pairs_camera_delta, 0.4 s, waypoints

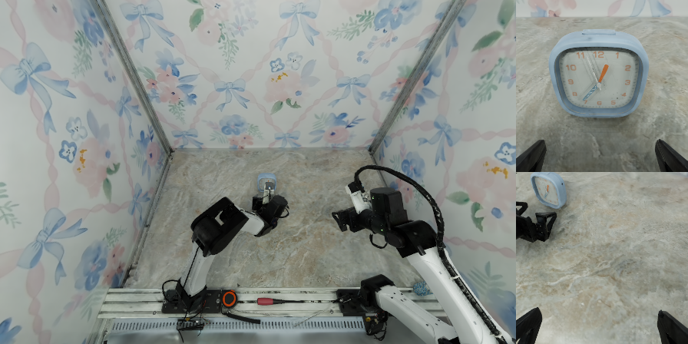R 306 135 734, -23 -5 97, 94 -27 21, 91. L 45 114 981, -1 -42 91, 100 0 1, 92. Camera 875, 0 -63 -77

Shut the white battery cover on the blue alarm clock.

R: grip=+1 | L: position x=+1 y=-14 z=-53 rotation rx=+1.8 ry=+0.4 rz=-1.8 grip=+1
